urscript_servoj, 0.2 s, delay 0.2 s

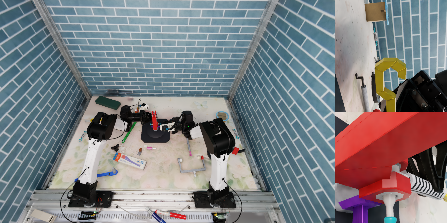R joints 19 115 53 33 -40 -74, 419 -48 79, 43 83 -36, 65 0 76, 15. L joints -14 146 83 66 74 -87, 468 20 83, 4 -100 1, -9 1 100, 12. Camera -151 -63 861, 65 -1 -76, 0 -100 1
servoj([0.3233, 2.0046, 0.9298, 0.5797, -0.7035, -1.2951]) # right
rq_move(214) # right
servoj([-0.2430, 2.5502, 1.4416, 1.1449, 1.2858, -1.5181]) # left
rq_move(222) # left

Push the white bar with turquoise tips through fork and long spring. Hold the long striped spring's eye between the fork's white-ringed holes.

servoj([0.2829, 1.9615, 0.8861, 0.5489, -0.7411, -1.3377]) # right
rq_move(255) # left
